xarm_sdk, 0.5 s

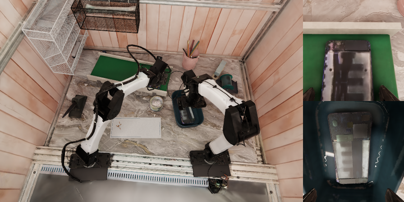R 247 -216 92, -1 -1 -100, 11 -99 0, 93. L 472 -53 67, 59 -16 -79, -27 -96 -1, 85. Camera -151 0 942, 46 -2 -89, -3 -100 0
right.set_servo_cartesian([247.3, -216.2, 91.6, 179.8, 0.6, 6.4])
right.set_gripper_position(844)
left.set_servo_cartesian([472.0, -52.8, 66.6, -179.4, -37.8, -16.3])
left.set_gripper_position(776)

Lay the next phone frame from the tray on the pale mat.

right.set_servo_cartesian([247.6, -215.9, 35.9, 180.1, 0.7, 8.2])
right.set_gripper_position(846)
left.set_servo_cartesian([474.9, -56.6, 116.8, -182.0, -39.9, -14.3])
left.set_gripper_position(782)
